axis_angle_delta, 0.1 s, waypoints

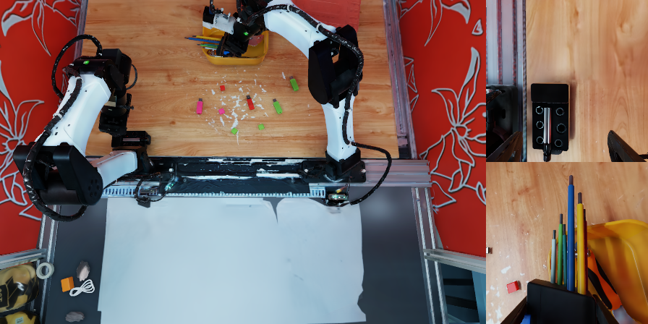R 387 44 101, 7 56 -83, 98 -19 -5, 55. L 135 364 99, -11 38 -92, 99 1 -11, 78. Camera -131 -15 843, 19 0 -98, 1 -100 0

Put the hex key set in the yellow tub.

right position: 8.3 -7.6 1.5; rotation: 0.28 -0.36 -0.89 5.6; gripper: 1.4
left position: -1.1 0.1 -0.4; rotation: 0.08 1.00 0.02 2.5; gripper: 7.8
